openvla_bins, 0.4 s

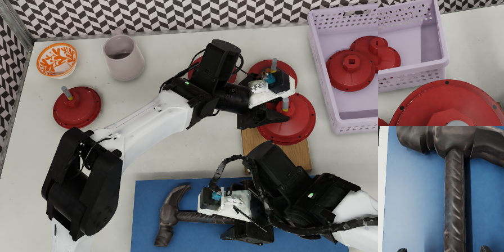R 72 180 729, -57 39 73, 5 -87 50, 54. L 193 -35 793, 93 17 33, -5 93 -36, 38. Camera 847, -10 -46 -88

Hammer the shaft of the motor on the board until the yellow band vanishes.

116 133 140 128 133 126 147 126 137 141 120 119 130 0
